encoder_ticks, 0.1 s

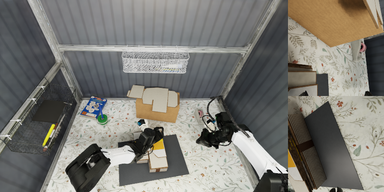R joints 0 84 64 -55 -27 22, 298 -221 152, 21 48 -85, -24 -82 -52, 0. L joints -44 98 47 26 -11 -67, 360 -3 136, 76 -49 -42, 5 -60 80, 59. Camera -84 62 902, 69 3 -72, 4 -100 0
2048,3002,2778,1419,1737,2299,0,1545,3160,2579,2344,1926,1291,59

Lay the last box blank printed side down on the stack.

2034,2988,2788,1415,1670,2241,0,1527,3255,2646,2551,1850,1264,60
